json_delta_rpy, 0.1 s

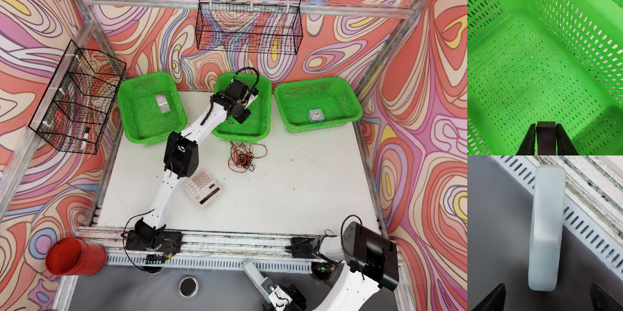R -160 -128 74, 37 34 -86, 70 -72 2, 80. L 549 -7 97, 49 -29 -82, -67 -73 -14, 18. Camera -117 13 963, 46 1 -89, 4 -100 1

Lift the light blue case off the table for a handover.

{"right": {"position": {"x": -0.6, "y": -0.3, "z": 0.0}}, "left": {"position": {"x": 0.4, "y": -0.3, "z": -1.0}, "rotation": {"roll": 0.2, "pitch": -0.1, "yaw": 0.0}, "grip": 0.00}}
